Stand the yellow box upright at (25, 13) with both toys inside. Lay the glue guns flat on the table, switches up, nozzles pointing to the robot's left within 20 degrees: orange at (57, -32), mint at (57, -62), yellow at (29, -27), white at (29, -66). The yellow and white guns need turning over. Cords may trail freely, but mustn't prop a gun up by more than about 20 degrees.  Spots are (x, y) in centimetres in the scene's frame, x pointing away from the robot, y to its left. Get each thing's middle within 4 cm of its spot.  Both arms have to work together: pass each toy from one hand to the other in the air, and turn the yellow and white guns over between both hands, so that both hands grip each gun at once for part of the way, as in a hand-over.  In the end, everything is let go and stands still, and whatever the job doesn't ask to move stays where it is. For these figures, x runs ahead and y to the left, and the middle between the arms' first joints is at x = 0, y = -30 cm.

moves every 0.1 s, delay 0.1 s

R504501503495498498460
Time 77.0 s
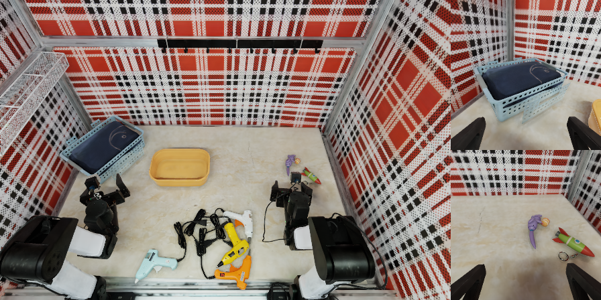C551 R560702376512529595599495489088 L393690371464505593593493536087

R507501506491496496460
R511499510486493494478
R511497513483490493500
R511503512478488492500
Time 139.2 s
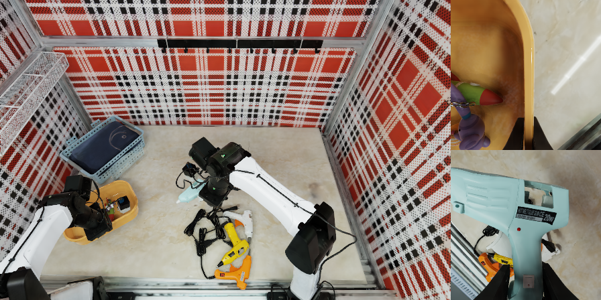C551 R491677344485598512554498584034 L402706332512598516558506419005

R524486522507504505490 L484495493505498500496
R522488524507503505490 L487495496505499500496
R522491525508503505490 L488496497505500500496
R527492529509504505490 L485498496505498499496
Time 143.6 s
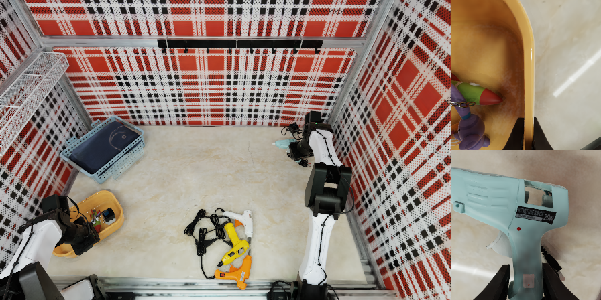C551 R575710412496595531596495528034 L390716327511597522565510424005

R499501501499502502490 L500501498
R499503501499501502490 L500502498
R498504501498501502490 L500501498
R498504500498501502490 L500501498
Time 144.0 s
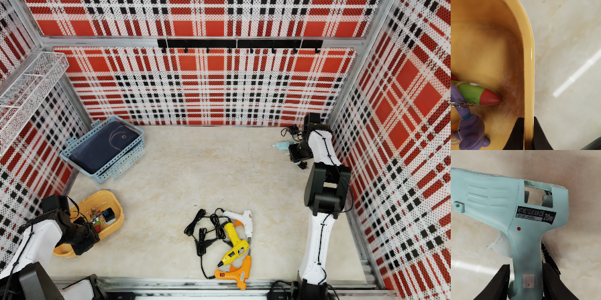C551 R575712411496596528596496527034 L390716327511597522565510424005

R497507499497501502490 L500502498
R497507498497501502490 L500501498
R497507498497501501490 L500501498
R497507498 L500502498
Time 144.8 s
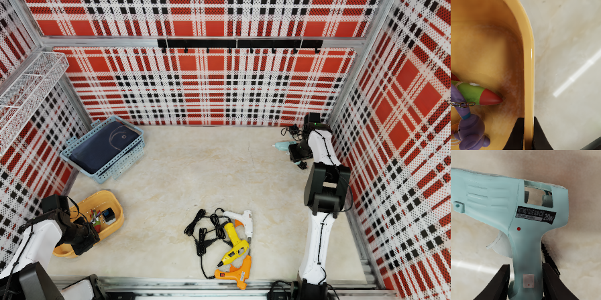C551 R575712411496596528597497525034 L390716327511597522565510424005

R498506498 L500501498
R499506497 L500502498
R500505497 L500501498
R501505497 L500501498
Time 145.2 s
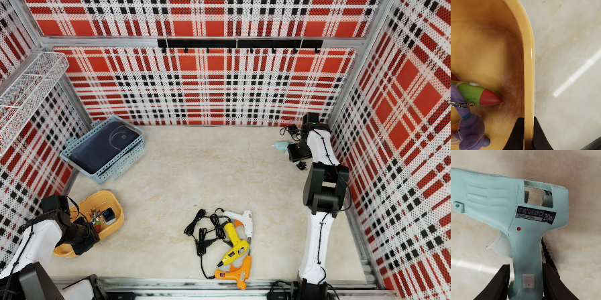C551 R574713412495596527597497526034 L390716327511597522565510424005

R501505497 L500501498
R495513497497501501490 L500502498
R490520497496501501490 L500501498
R490521496495501501490 L500501498
R489523497495502501490 L500502498
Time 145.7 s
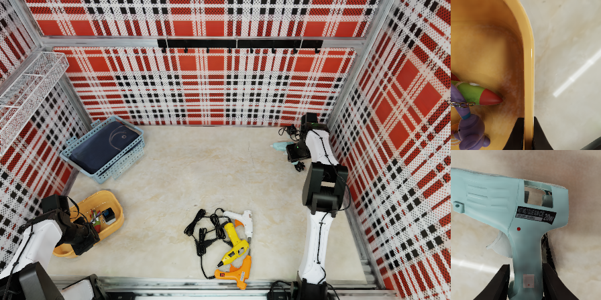C551 R572714412494596526597499526034 L390716327511597522565510424005

R491520498496502500490 L500501498
R494520499497502500490 L500501498
R497517499498502499490 L500501498
R498508500499503499490 L500501498
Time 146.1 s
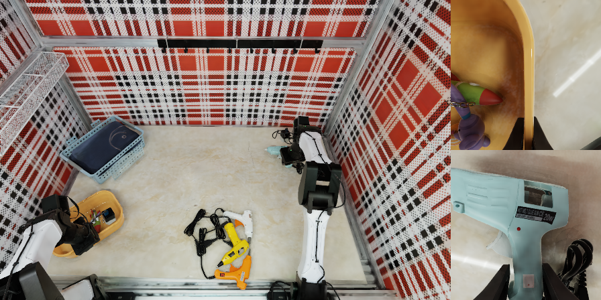C551 R568721411493597521597501525034 L390716327511597522565510424005

R497499503 L500501498
R494497505 L500502498
R493499505 L500502498
R493499505 L500501498
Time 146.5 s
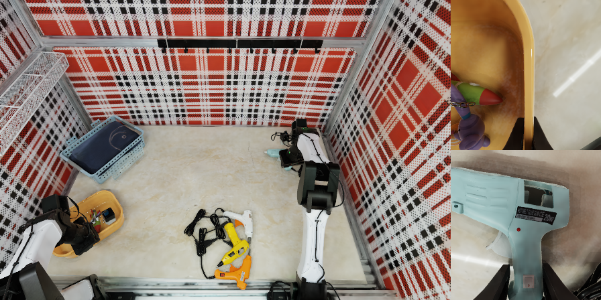C551 R567723410495598519597501523034 L390716327511597522565510424005

R492500505 L500501498
R492500504 L500501498
R493500503 L500501498
R494499502 L500501498
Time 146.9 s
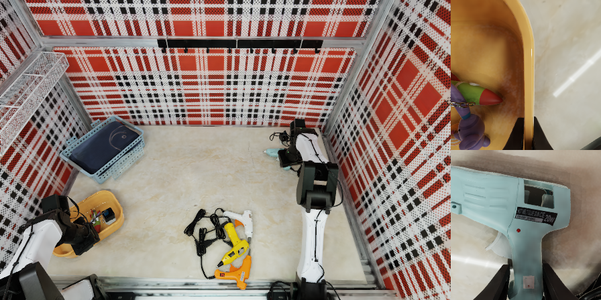C551 R567724411495598520598500522034 L390716327511597522565510424005

R493499503 L500502498
R493499503 L500501498
R494499503 L500501498
R494499503 L500501498
R494499502 L500502498
R494499502 L500502498
R494499502501499501526 L500501498500500499536
R494499502501499501526 L500501498500500499536
R494499502501499501523 L500500499500500499525
R495498502 L500497502
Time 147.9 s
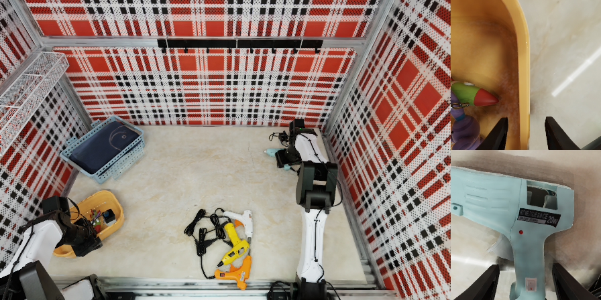C551 R566724411496598520598500522058 L390717326511597521565509424039

R496498502 L500497502
R496498502 L500497502
R496498502 L500497503
R496498502 L500497503
R497483499 L499492502
R499468496502499500500 L499487501
R499465496 L499487500
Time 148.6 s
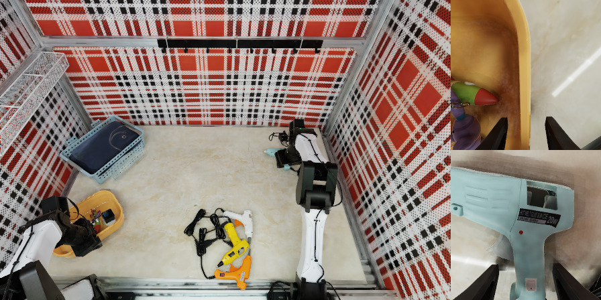C551 R566724411496598520598500522058 L390717326511597521565509424040

R497454490504499500500 L500486498
R495442485506499501500 L501486495
R494431482507499501500 L500484495
R488432479509498501500 L500483495
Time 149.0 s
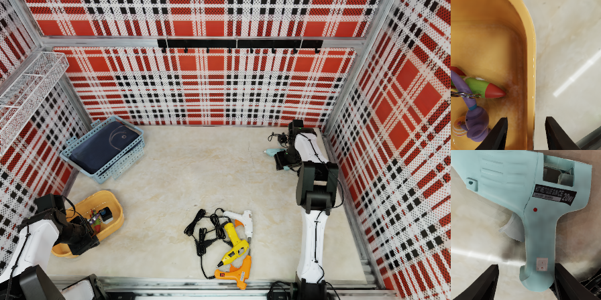C551 R564720406495599515597502523058 L389712326511597523565510425040

R482443474509497501500 L501484494
R477456468507497502500 L501484493
R483464480507498502500 L502488494
R484466485509498502500 L502488494
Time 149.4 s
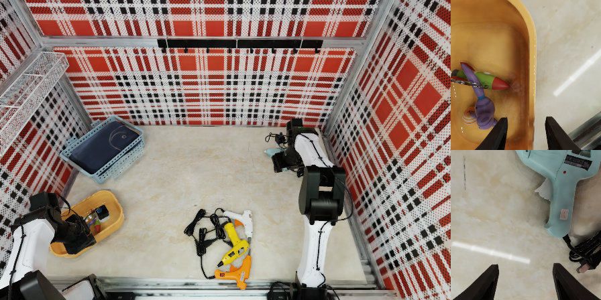C551 R558710395493599515597503526058 L388708325510597523565511425040

R483467482510498502500 L502488494
R478468474509497502500 L501486495
R481466484510498502500 L501488496
R481467486511498503500 L502490496
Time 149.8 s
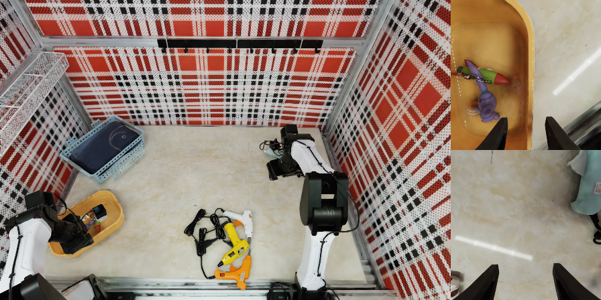C551 R551708385492599514596504529058 L388704324510597523565511425040

R481471483510499503500 L502490495
R478474474508498503500 L502489496
R481473483509498503500 L501490497
R480473484510498503500 L502491497
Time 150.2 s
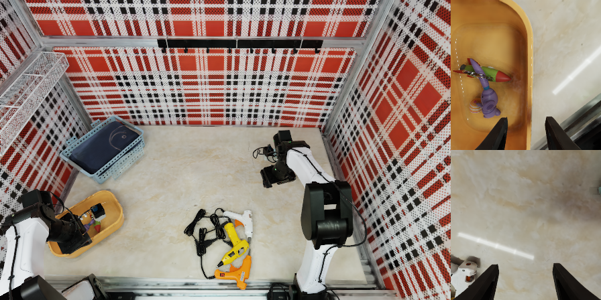C551 R544706376490598515594505532058 L388702324511597522565510425040

R480476481509499504500 L502492496
R477478474508498504500 L502491496
R481477482509499504500 L501492497
R481478483509499504500 L501492497
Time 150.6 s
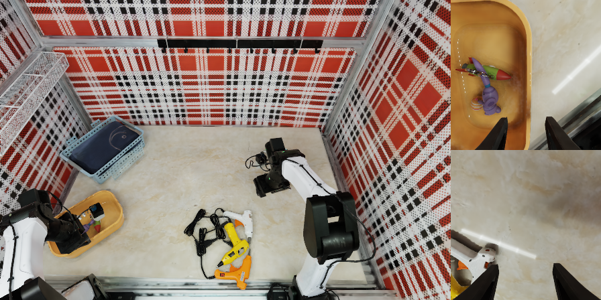C551 R537705366487598515593506536058 L388700323511597522565510425040

R480480482509499504500 L501493497
R476482475508499504500 L502493497
R481481482508499504500 L502494498
R481482483508500504500 L502495498
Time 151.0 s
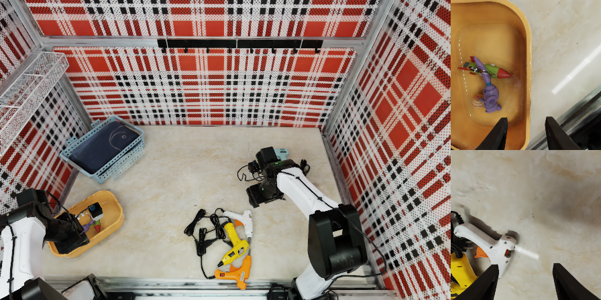C551 R529705357485598515592508540058 L387699323511597522565510424040

R480484482508500504500 L502495499
R476487475508499504500 L501496499
R482485483508500504500 L501496499
R483485485509501504500 L501497499
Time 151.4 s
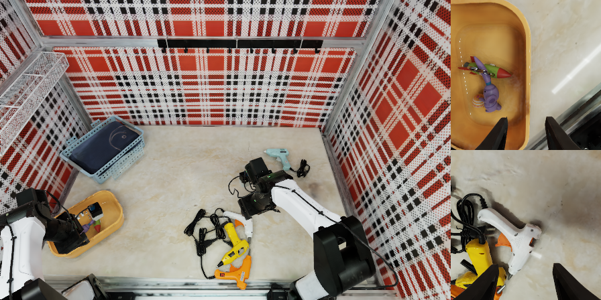C551 R521705347482597515590510543058 L387699323511597522565510424040

R482485485509501504500 L501497499
R480487481508500504500 L501498499
R482486485508501504500
R490485496508503504500
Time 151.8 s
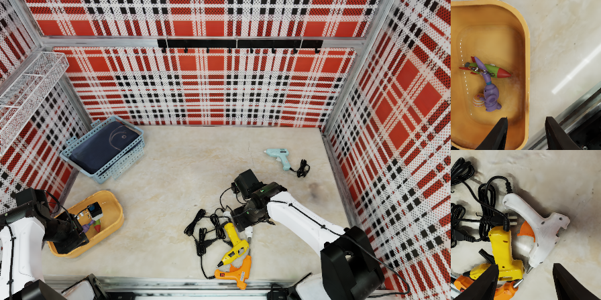C551 R515706338480597515588511547058 L388698322511597522565510424040

R492486499507503504500
R493486500507503504500
R491486498507501504500
R492485499508501504500
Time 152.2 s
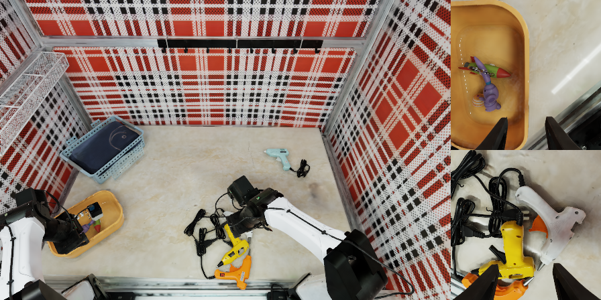C551 R512706334480597515588511546058 L388698322511597522565510424040

R493485501508501504500
R494485502508502504500
R494485502507502504500
R494485502507502504500
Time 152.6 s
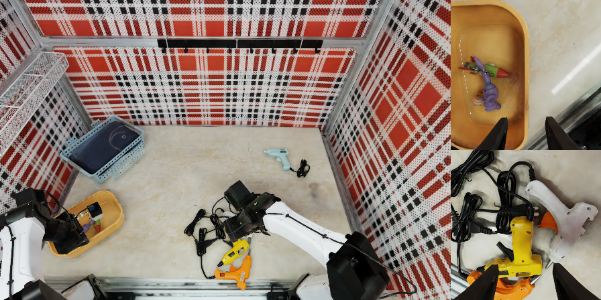C551 R509707331480597515588511547058 L388698322511597522565510424040

R495485503507501504500
R497485505507501504500
R498485507507502504500
R498485509507502504500
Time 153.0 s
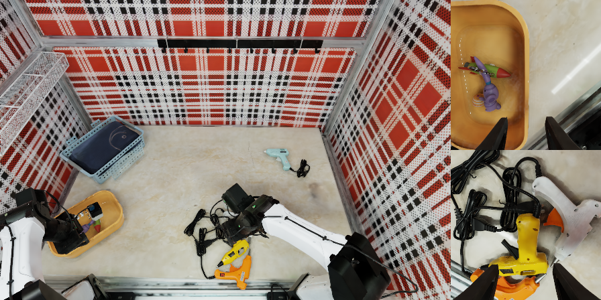C551 R508707329479597515587511547058 L388698322511597522565510424040

R498485509507501504500
R499485509508501504500
R499485508507501504500
R499487508506501503500
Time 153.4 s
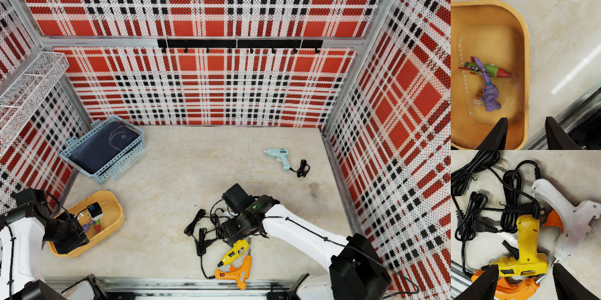C551 R508706330478596517588512547058 L388698322511597522565510424040

R499492506504500502500
R500496504
R500497503
R500497502
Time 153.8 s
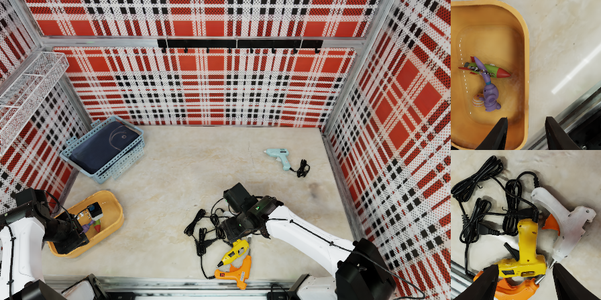C551 R508704331477595521588511547058 L388698322511597522565510424040

R500498501
hold
hold
R498510502500500500492
R496522504500500500492
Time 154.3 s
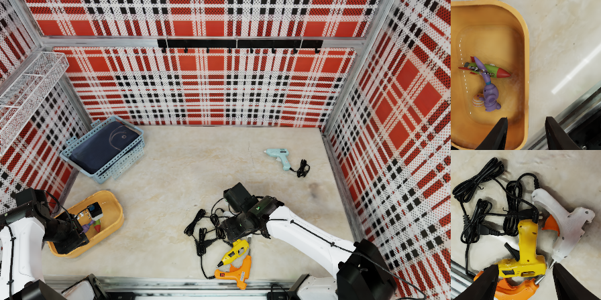C551 R508703331476595521587511547057 L388698322511597522565510424040

R495531504500500499495
R497536503
R497526503
R496521504
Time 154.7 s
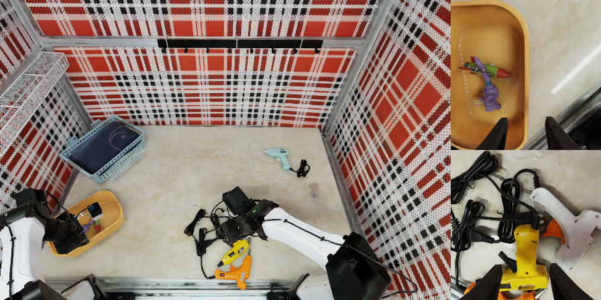C551 R507710332477595521588511547051 L388698322511597522565510424040

R496519503
R498519501
R499519500
R499517500
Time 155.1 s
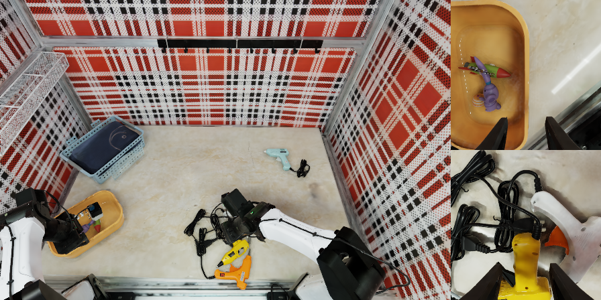C551 R506714333476594523587511547051 L388698322511597522565510424040

R500516499
R501516498
R501516498
R501517498
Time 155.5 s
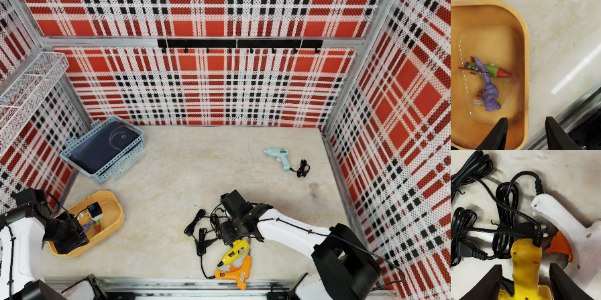C551 R505717334475594524587511547051 L388698322511597522565510424040

R501517497
R502514497
R502511496
R503509496
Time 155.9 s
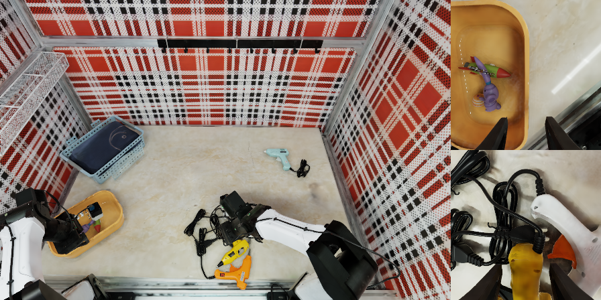C551 R505719335475594524587511547051 L388698322511597522565510424040

R503509495497500498500
R504510495497500498500
R503510495497500498500
R503508495
